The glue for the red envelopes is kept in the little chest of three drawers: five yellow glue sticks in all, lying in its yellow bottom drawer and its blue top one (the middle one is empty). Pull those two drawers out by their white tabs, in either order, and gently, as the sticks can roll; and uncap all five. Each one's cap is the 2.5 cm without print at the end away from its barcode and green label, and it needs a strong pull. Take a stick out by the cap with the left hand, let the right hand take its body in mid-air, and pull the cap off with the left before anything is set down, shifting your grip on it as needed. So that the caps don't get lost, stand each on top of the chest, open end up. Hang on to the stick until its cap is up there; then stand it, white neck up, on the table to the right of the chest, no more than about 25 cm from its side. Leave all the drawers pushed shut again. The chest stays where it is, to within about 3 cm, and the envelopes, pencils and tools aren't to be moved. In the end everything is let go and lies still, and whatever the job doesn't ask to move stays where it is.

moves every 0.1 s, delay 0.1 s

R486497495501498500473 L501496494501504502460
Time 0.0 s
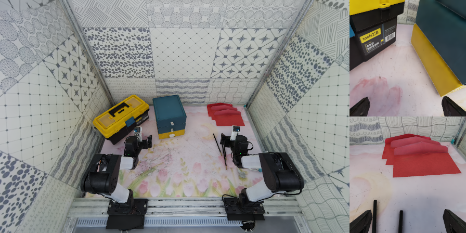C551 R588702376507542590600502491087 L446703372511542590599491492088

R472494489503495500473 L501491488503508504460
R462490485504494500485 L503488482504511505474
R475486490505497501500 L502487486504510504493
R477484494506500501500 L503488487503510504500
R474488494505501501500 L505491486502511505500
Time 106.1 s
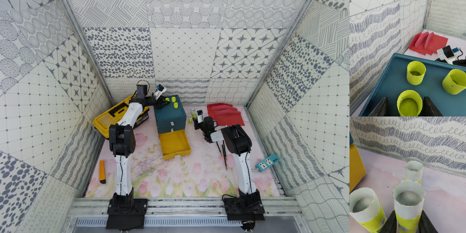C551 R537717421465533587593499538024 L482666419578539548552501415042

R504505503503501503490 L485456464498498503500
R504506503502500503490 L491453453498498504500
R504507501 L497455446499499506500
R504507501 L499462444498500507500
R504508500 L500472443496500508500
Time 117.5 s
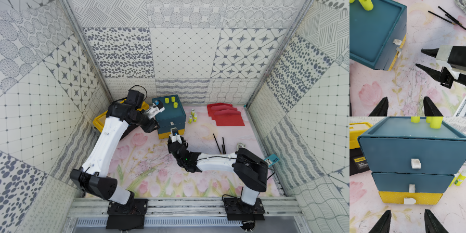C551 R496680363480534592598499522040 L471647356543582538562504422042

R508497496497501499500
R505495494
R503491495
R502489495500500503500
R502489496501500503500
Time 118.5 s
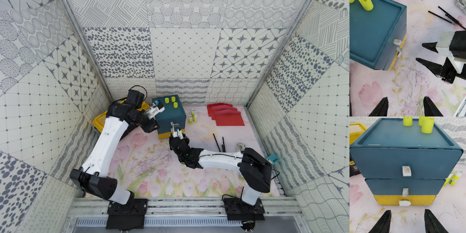C551 R498679362481538591598499521040 L471647356543582538562504422042

hold
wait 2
R496499515
R493498530
R492498528
R491499532
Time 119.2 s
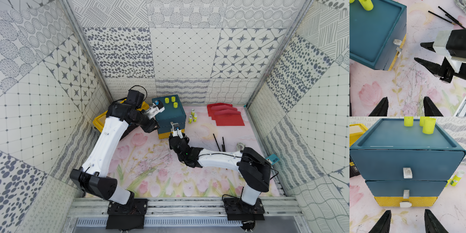C551 R497678367481537591598501520040 L471647356543582538562504422042

R489503531500498498500
R487503533500497498500
R488505533500497498500
R491505526499498498500
R491504520
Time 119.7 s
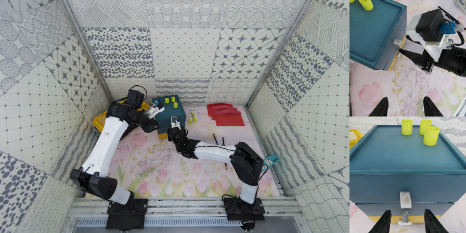C551 R495677377480537591598501521040 L471647356543582538562504422042

R492504513
R495506509499499497500
R497509507499499496500
R498510506499499496500
R498510506499499497500
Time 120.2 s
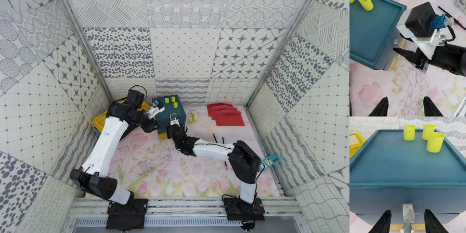C551 R493676379479536591598502522040 L471647356543582538562504422042

R498509506499500497500
R498507506499500498460
R499503504499500498460
R500500501500500499483
R500500501500500499486
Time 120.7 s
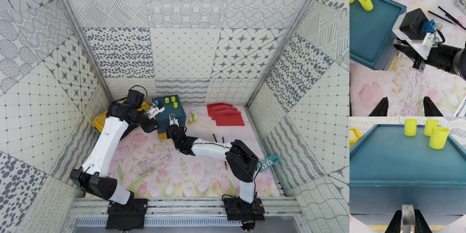C551 R493678380480537591598500522014 L471647356543582538562504422042

R500500501500500499486
R500500501500500499486
R501500499
R502500497
R504500491
R506500485
R509500476
R513500470
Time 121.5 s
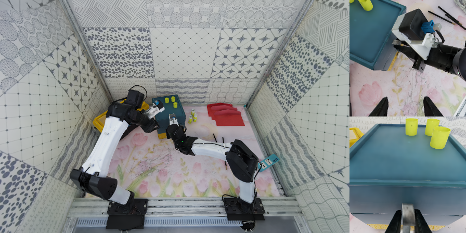C551 R493678379479537590597499523014 L471647356543582538562504422042

R515500463
R516500460
R518500457
R519500455
R519499455
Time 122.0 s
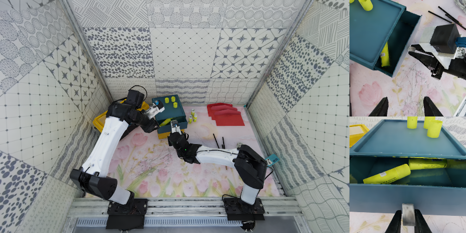C551 R496679365478537590597499524014 L471647356543582538562504422042

R520499455
R520499457
R520498457
R520498461
R520498464500503500490
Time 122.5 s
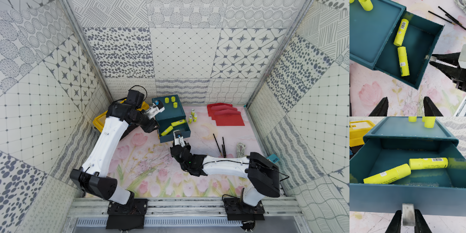C551 R500679350477538590597499525014 L471647356543582538562504422042

R519498471501503500490
R519497475501504500490
R517497482501504500490
R516497486501504500490
R516497491502504500490
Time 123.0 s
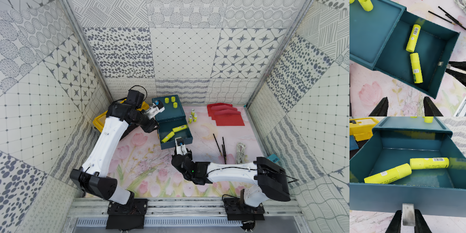C551 R501679341477538589597499526014 L471647356543582538562504422042

R515497494502504500490
R515497495502504500527
R515497496502504500527
R514497496502504500521
R512497495501503501500
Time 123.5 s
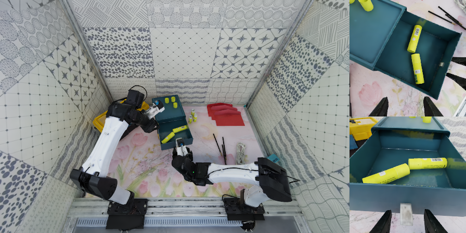C551 R503678341478538590597498524039 L471647356543582538562504422042

R509498496
R505499498
R503500494
R503500491
R503499488
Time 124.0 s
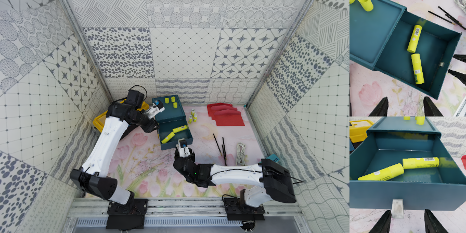C551 R505678338480537591597499522039 L471647356543582538562504422042

R503498490
R503498491
R503499492
R504500492
R503500493
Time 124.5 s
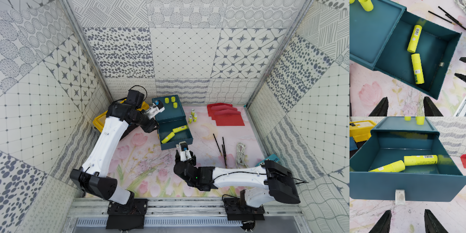C551 R506676335479537591597499522039 L471647356543582538562504422042

R503501496
R501501498
hold
hold
hold
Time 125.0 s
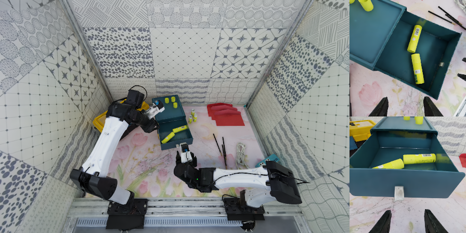C551 R507676334480537591598499522039 L471647356543582538562504422042

hold
R514501499500499500506 L511510503496498504500
R529501498500497499506 L521519505492496508500
R541500497500496499500 L529528508490493511500
R526497498500496501500 L516523506492492510500
R523497504499495501500 L511523506492490511500
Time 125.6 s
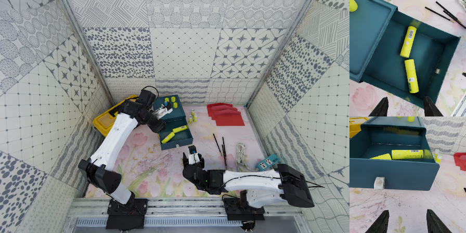C551 R519676332479536591597499523045 L482654357538588530561502421042

R524501507499494499500 L512521507493489512500
R534503509499493499500 L518525509491489514500
R521500506499493500500 L512523504492491512500
R517498508500491500500 L503525503492491512500
R518500512500490499500 L497524501493490512500
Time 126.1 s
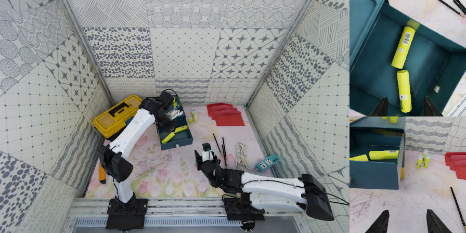C551 R532675335477536590597499525045 L491662360525594524566502425042

R522502513500490499500 L497521503494491511500
R520498514500489500500 L496516502495493508500
R516497515501487500500 L494510499497496506500
R516499519501486500500 L491502498499497505500
R515500520501485500500 L492500498500497504500
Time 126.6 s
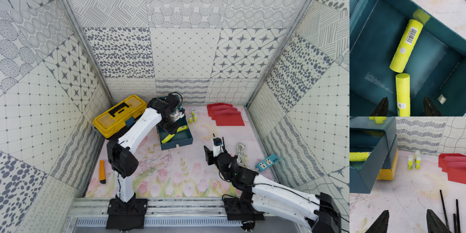C551 R548676343477537590597499525045 L492667361518596521570502429042

R511497523502482501500 L492500498500498504500
R509495525503481502500 L493500498500498503500
R506494528505479502500 L494500498499499503500
R502493529506478503500 L496499498
R497492528506478503500 L497499499
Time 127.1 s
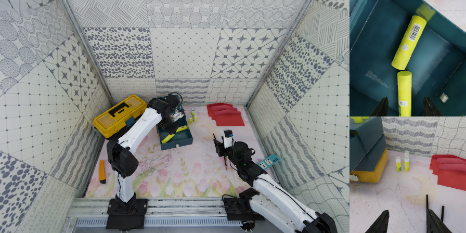C551 R562679355472539588595501530045 L491667361515597520571504430042

R492485527509479504500
R489475525512480504500
R488470525514483504500
R490472521513486503500
R492476518511488502500
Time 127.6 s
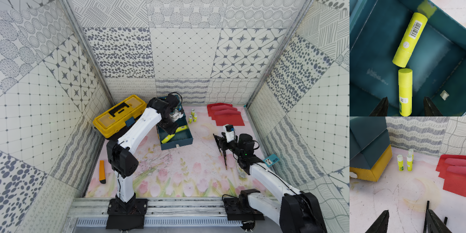C551 R563681364459538583590504543045 L490667360514597520571504430042

R494478515510490502500
R495480515509491501500
R495481514508492501500
R496483514508492501500
R497483514508492501500
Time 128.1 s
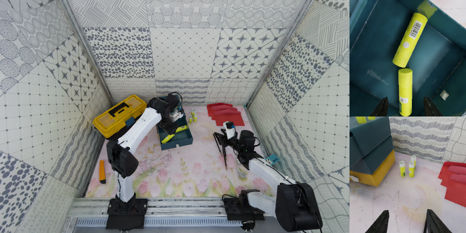C551 R563680368455535582588504547045 L490667360514597520571504430042

R496485511507493501500
R495484508507494501500
R495484506507494501500
R495485505507495500500
R496486505506495500500
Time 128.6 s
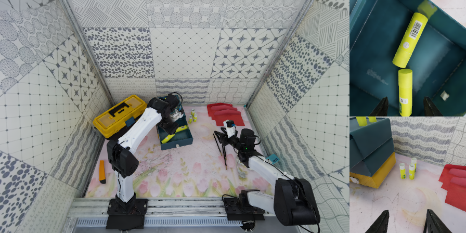C551 R563679369453534581587504549045 L490667360514597520571504430042

R496487505506496500500
R497488505505496500500
R498492503503497500500
R499497501
hold
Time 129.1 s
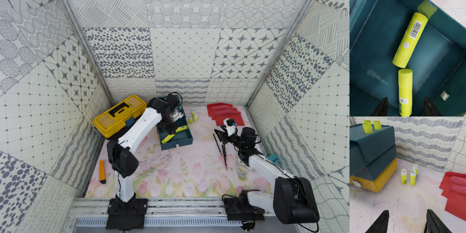C551 R563675371449529581585501553045 L490667360514597520571504430042

hold
R501502500
R501502500
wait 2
L501511502
L502521503
L502530504
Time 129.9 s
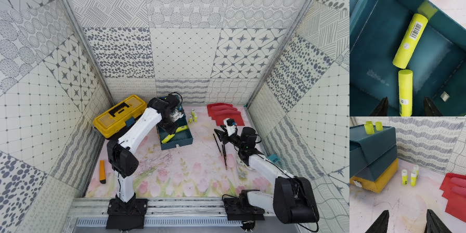C551 R562675370449529581585501553045 L491670361514597520571504430042

L502531504501499499500
L504523506503499498500
L505518506504500497500
L505510506504500497500
L503509505504500497500
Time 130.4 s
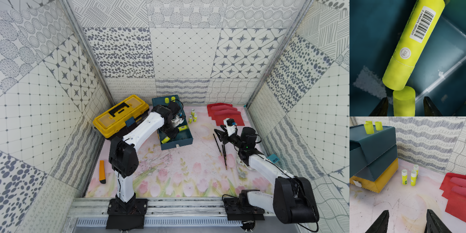C551 R562676370449529581585501553045 L492682362513598518571503430042

L502503503503500498500
hold
hold
L499501497
L498501496
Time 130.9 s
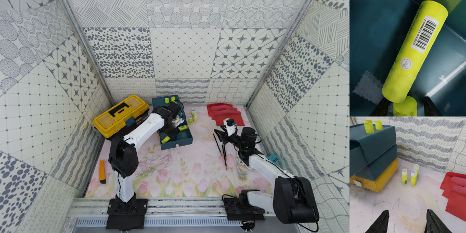C551 R562676370449530581585502553045 L493683363514597521571504430042

L498500496
L498500496499500500460
L499500496499500500460
L499501496499500500477
L499500496499500500477
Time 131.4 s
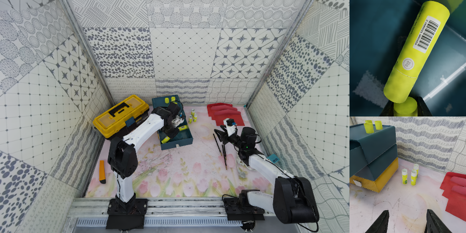C551 R562676370449530581585502553045 L492683363515596522572505430024

L499500497498500500477
L501488499
L504476501
L507462505501500499490
L509456509503500498490
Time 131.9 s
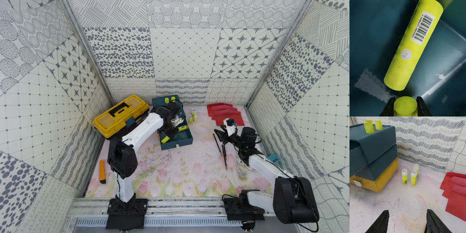C551 R562676370449530581585502553045 L492676363515596522572504430024

L506469506
L505472503501501498490
L506472502501502496490
L508472502501506491490
L509472503502509486490
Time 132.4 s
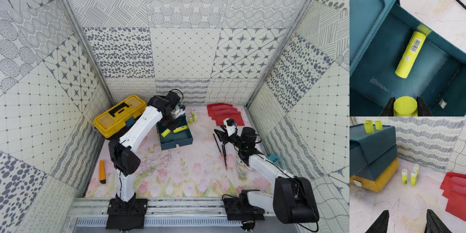C551 R562676370449530581585502553045 L494661365521594526571503430024

R489495498501496506500 L511476501502513483490
R478490496501491512500 L511473502504515480490
R466484493502486517500 L514466501506516477490
R459478490503482520500 L518459500508517474490
R454472485504480522500 L521456499509518473490
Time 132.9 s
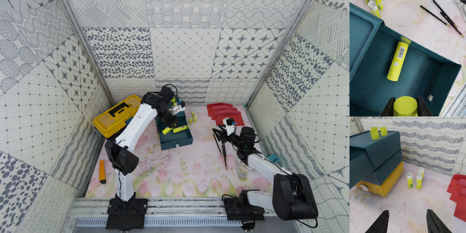C551 R557674370440523576580511559045 L496656364543588519559488420024

R454468483504479523500 L523456500510518472490
R455465480504480522500 L524458500510517473490
R457465479503480520500 L524458500510516474490
R467470482503484516500 L519462500509514478490
R468469483502485515500 L518463499509513479490
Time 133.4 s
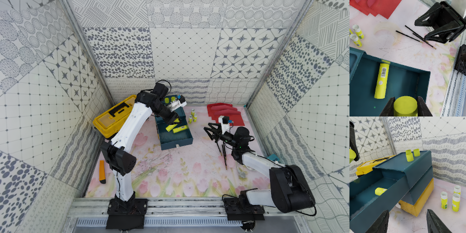C551 R541664366421504561560527575045 L503648363567573511541477412024

R468466484502485515500 L517462500510513479490
R468467484503486514500 L516463502510512479490
R467466484503485514500 L516462502510512479490
R468467484502485513500 L516463503510511479490
R468467484501486513500 L515464503510511480490
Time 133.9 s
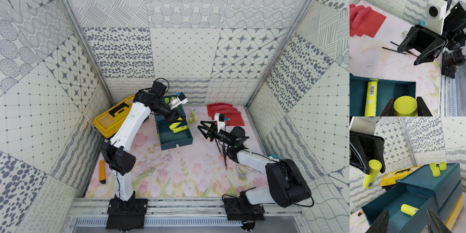C551 R529654362413490548542534584045 L507641361581559504525473407024

R478474486501489509500 L512471504509509484490
R481479489501491508500 L510474504508508485490
R483483492500492506500 L509477505508507486490
R482485493499492506500 L509480506507507487490
R483487492499492505500 L507482506506506489490
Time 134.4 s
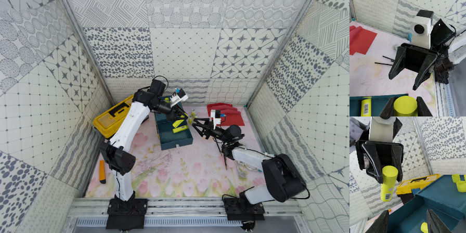C551 R521645359409481538529537588045 L510635361588547500514473405024

R487489493500493504500 L506485506506505490490
R489492493500494503500 L506487507506505491490
R489493493500495503500 L506488508506504492490
R489494493500495503500 L505489508505504492490
R489494494500495503500 L505489508505504492490
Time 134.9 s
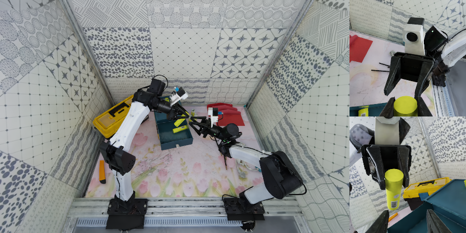C551 R517642358408477532522538590045 L511632360591541497509474404024

R491494495500495503500 L505489509505504493490
R493495495500496502500 L505490509505503494490
R495497494500497501500 L504491508505502495490
R496499494 L502493506504502495490
R496500494 L502493506504502495490
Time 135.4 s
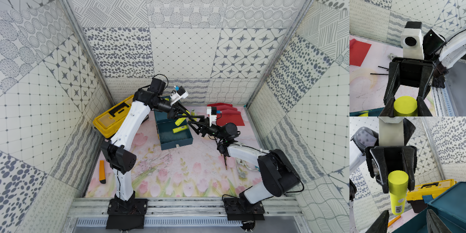C551 R516640359408476531520539590045 L512631361592539496506474404024

R497500495 L502494506504502495490
R497500495 L502495506504501497490
R497500495 L502497505503501498490
R498500497 L501498504
R499500498 L500499502
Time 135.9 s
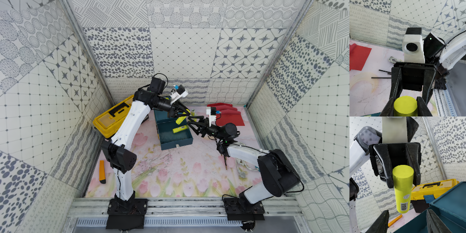C551 R515640357408475529518539590045 L512630362593536495504477403024

hold
hold
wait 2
R488497503498500500500
R476492507497500501500
R472491510
